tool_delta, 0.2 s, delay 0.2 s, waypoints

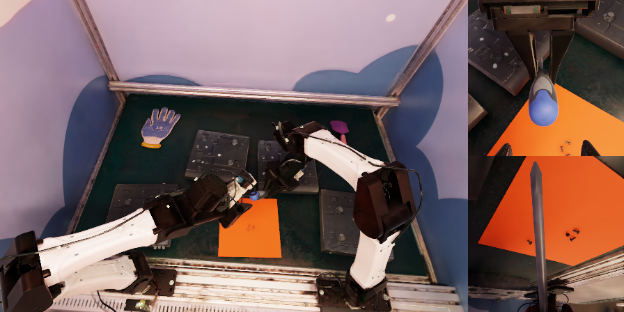R 118 733 345, -46 83 -31, 54 -2 -84, 18. L 36 666 289, 68 59 43, 54 0 -84, 47. Camera 851, 1 84 55, 100 -2 0

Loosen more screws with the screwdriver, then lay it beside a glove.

R497500496501500500482 L500500500500500500501
